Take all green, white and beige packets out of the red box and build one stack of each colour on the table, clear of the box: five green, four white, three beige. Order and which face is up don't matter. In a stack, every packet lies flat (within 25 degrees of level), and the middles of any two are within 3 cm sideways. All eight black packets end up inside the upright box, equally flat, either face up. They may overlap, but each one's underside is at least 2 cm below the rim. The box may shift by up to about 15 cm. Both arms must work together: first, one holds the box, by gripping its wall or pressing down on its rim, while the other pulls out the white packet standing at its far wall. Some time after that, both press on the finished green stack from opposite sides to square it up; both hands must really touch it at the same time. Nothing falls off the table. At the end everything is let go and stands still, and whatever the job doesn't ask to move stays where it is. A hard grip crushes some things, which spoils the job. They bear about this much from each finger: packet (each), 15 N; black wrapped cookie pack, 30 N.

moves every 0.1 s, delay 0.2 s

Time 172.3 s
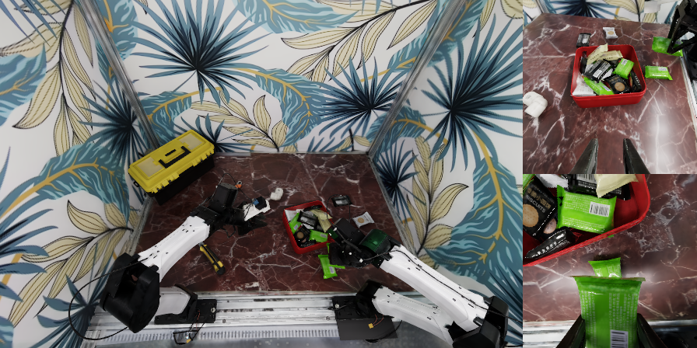C551 R568700316498598520600503495041 L504682344581556516519501402022

R491518501500488502500
R491514502501491503500
R491512503500494503500
R491511502500495503500
R491509501500496503500
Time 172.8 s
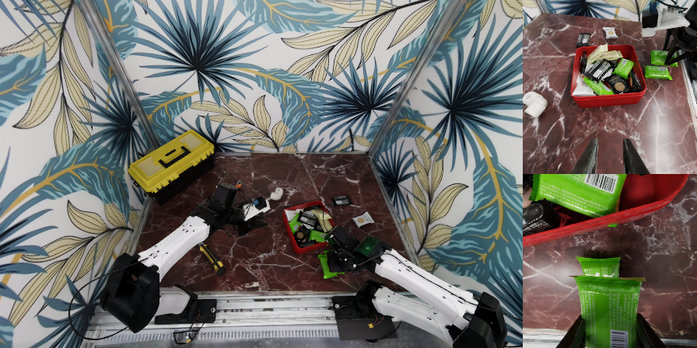C551 R569710314499598518600500508041 L504682344581556516519501402022

R492509501499496503500
R493509501499497503500
R493510500499497502500
R493507500498497502500
R494504500498497502500
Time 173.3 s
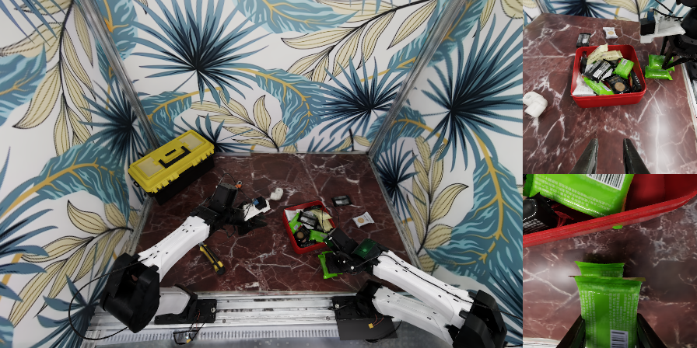C551 R569713314498598519600500510041 L504682344581556516519501402022

R494502500499498502500
R494501499499497503500
R494501499498498502500
R495501499498498502500
R495501499498498502500
